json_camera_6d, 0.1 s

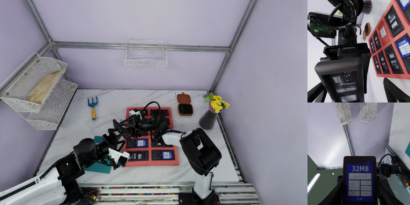R -153 124 707, -98 8 -19, -6 76 64, 55. L -145 163 687, 68 -37 63, -16 77 62, 92. Camera 862, 3 -65 -76
{"right": {"position": [-0.153, 0.124, 0.707], "rotation": [-0.196, -0.642, 0.741, -0.062, 0.763, 0.644], "gripper": 0.055}, "left": {"position": [-0.145, 0.163, 0.687], "rotation": [0.711, 0.524, -0.469, -0.158, 0.769, 0.620], "gripper": 0.092}}

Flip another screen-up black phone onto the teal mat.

{"right": {"position": [-0.153, 0.122, 0.709], "rotation": [-0.185, -0.648, 0.739, -0.062, 0.758, 0.649], "gripper": 0.040}, "left": {"position": [-0.140, 0.147, 0.679], "rotation": [0.715, 0.506, -0.483, -0.088, 0.750, 0.655], "gripper": 0.092}}
